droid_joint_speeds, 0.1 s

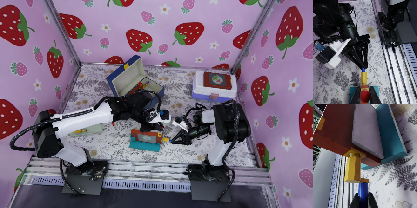R joints 9 100 35 -47 -65 -63, 143 -129 58, -29 87 -40, 70 -9 -71, 12. L joints -56 83 67 -34 28 31, 146 -57 209, -9 -73 -68, -99 12 -1, 11. Camera -194 -42 911, 56 1 -83, 4 -100 1

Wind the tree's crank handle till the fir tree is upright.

[0.07, -0.03, 0.00, 0.12, -0.13, 0.05, 0.92, -0.01, 0.00, 0.01, 0.00, -0.01, -0.01, 1.00]
